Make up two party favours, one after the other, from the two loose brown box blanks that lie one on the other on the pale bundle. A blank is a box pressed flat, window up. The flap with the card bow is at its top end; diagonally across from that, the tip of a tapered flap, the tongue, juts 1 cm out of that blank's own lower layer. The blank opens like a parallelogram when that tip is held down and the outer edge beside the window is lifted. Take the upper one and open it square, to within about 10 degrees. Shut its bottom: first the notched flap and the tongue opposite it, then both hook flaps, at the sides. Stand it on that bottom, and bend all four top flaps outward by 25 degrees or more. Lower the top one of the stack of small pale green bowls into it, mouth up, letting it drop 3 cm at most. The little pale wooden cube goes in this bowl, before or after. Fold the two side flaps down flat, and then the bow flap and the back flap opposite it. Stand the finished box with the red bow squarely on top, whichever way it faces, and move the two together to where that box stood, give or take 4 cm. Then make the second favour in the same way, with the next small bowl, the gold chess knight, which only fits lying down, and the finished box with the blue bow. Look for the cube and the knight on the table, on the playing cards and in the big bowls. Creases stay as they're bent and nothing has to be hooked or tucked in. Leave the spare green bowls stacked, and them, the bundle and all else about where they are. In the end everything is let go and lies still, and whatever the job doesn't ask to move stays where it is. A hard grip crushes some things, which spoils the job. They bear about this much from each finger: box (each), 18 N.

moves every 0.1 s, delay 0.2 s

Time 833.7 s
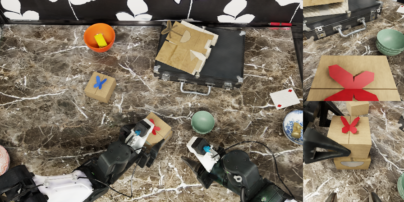C566 R521705301432547557564498577036 L497711317561538569574502433078

L501496502
L501498501
hold
hold
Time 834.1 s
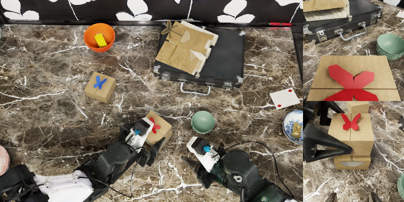C566 R521705301432547557564498577036 L498710318561535570575502434078

L501501501
L501503501
L501505501
L501506501
L501507501
L501507501
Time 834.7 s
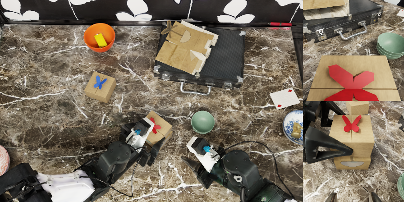C566 R521705301432547557564498577036 L498711318561536570575502434078

L500504500
hold
L499499499501500500515
L499501499501500500515
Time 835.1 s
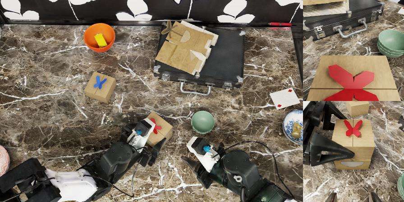C566 R521705301432547557564498577036 L498713318561536570575502434078

L498503499500500501509
L498506497
L497509497498501503500
L497509497498501503500
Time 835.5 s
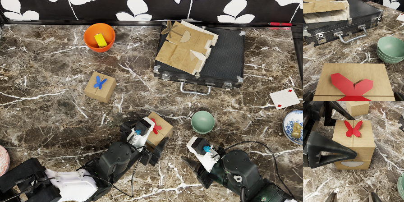C566 R521705301432547557564498577036 L499711319562532571575501434092

L497513497498501503500
L498517498498501503500
L498520499498500503500
L500517500
L500512501
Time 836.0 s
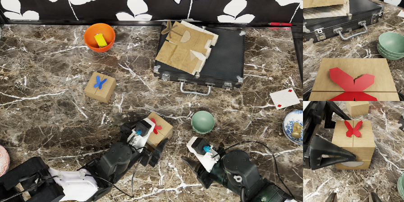C566 R521705301432547557564498577036 L499714319561535571575502434092

L500507501
L500505501
L500505501
L499507500
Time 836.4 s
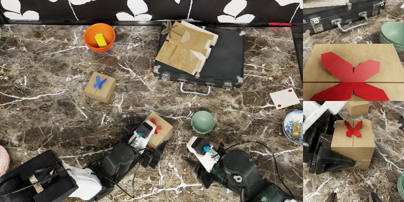C566 R521705301432547557564498577036 L499719319561537570575502434092

L499507500
L499504500
hold
hold
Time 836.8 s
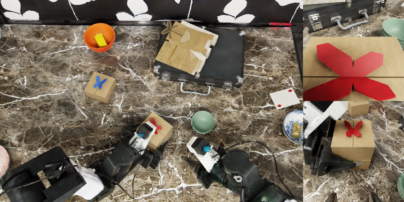C566 R521705301432547557564498577036 L499721319561536570575502434092

hold
L498501499
L498502499
L499502500
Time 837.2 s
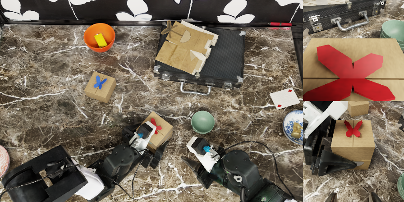C566 R521705301432547557564498577036 L499721319561535571575502434092

hold
hold
hold
hold
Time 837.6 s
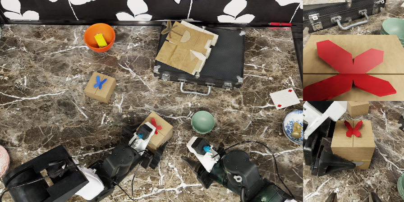C566 R521705301432547557564498577036 L499721319561536571575502434092

L500499500500501499495
L500499500500501499495
L500499500500500500495
L500500499500500500495
L500501499500500500495
L500501499500500500495
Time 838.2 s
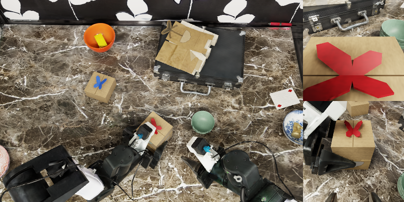C566 R521705301432547557564498577036 L499721319561535571575502434086

L500501499499501500495
hold
hold
L500501499499501500507
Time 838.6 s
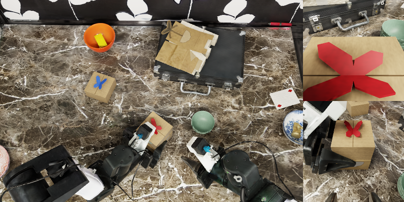C566 R521705301432547557564498577036 L499721319561535571575502434083

hold
hold
hold
L500497499
